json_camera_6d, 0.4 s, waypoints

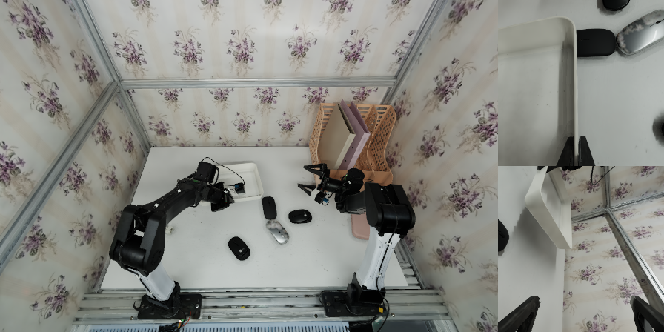R 223 45 924, -94 -28 22, 10 -81 -58, 90. L -69 138 910, 57 30 77, 16 87 -46, 2. Camera 895, 0 -64 -77
{"right": {"position": [0.223, 0.045, 0.924], "rotation": [-0.341, 0.523, -0.781, 0.099, -0.807, -0.583], "gripper": 0.090}, "left": {"position": [-0.069, 0.138, 0.910], "rotation": [0.808, -0.386, -0.445, 0.160, 0.871, -0.464], "gripper": 0.002}}

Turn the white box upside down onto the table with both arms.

{"right": {"position": [0.209, 0.045, 0.929], "rotation": [-0.234, 0.644, -0.729, 0.034, -0.743, -0.668], "gripper": 0.090}, "left": {"position": [-0.020, 0.120, 0.873], "rotation": [0.781, -0.328, -0.532, 0.092, 0.903, -0.421], "gripper": 0.000}}
